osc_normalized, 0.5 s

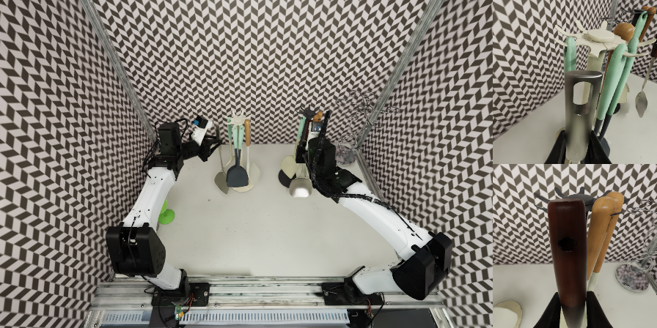R 428 -158 341, 96 -6 -26, -5 -100 3, 21. L 445 171 337, 63 -73 -26, -76 -65 2, 20. Camera -111 57 883, 63 1 -78, 0 -100 -2

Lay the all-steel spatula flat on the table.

[-0.086, 0.004, 0.013, 0.000, 0.023, 0.010, 1.00, -0.051, 0.069, 0.011, 0.020, 0.024, 0.003, 1.00]
